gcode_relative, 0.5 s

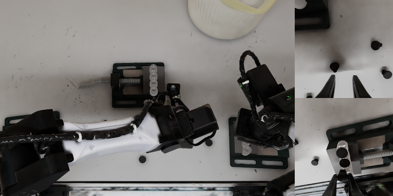R 146 -234 84, 1 3 -100, -27 -96 -3, 17. L 164 -56 47, 25 -12 -96, -8 -99 10, 27. Camera -34 3 878, 33 1 -94, 0 -100 -1

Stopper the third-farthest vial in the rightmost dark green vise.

T1 G91 G1 X1.0 Y-0.1 Z0.4 A0.1 B-0.2 C-0.4 S0.0
T2 G91 G1 X-0.2 Y-1.0 Z-1.5 A0.6 B0.1 C0.3 S28.1
